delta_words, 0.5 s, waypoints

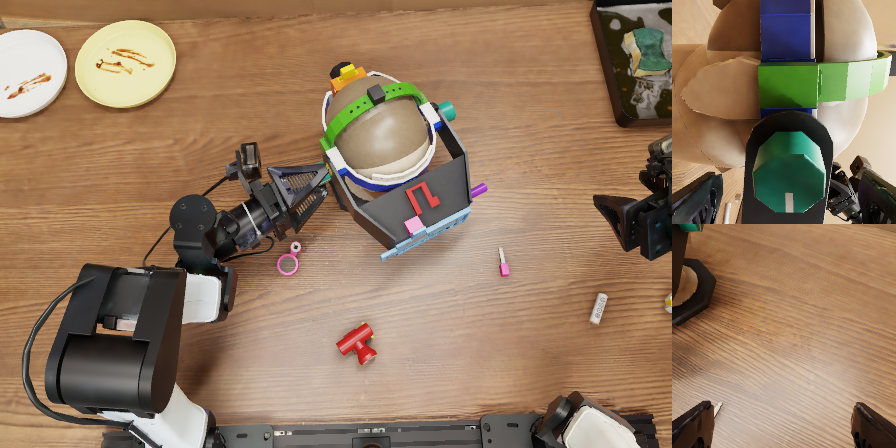R 345 667 271, -35 65 68, 89 0 46, 65. L -45 730 314, 85 1 53, 2 -100 -1, 66. Camera 888, -3 94 33, 100 3 0

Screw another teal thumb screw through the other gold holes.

R right 0 tipaway 0 open 1 L left 2 up 1 away 2 tipaway 1 cw 1 open 1
